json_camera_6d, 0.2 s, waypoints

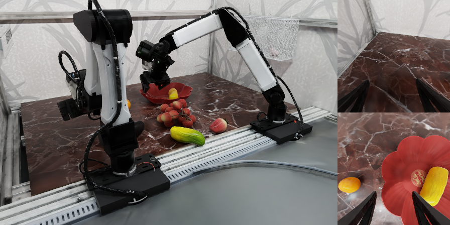R -74 -106 1114, -25 58 77, 86 -23 46, 72. L -345 -18 923, -59 10 80, 74 -33 59, 94. Camera 445, 0 -91 -41
{"right": {"position": [-0.074, -0.106, 1.114], "rotation": [-0.443, -0.779, 0.444, 0.860, -0.229, 0.456], "gripper": 0.072}, "left": {"position": [-0.345, -0.018, 0.923], "rotation": [-0.320, -0.940, -0.120, 0.739, -0.327, 0.588], "gripper": 0.094}}

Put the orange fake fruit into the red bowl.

{"right": {"position": [-0.130, -0.098, 1.074], "rotation": [-0.572, -0.800, 0.183, 0.644, -0.300, 0.704], "gripper": 0.074}, "left": {"position": [-0.345, -0.018, 0.923], "rotation": [-0.320, -0.940, -0.121, 0.739, -0.327, 0.588], "gripper": 0.094}}
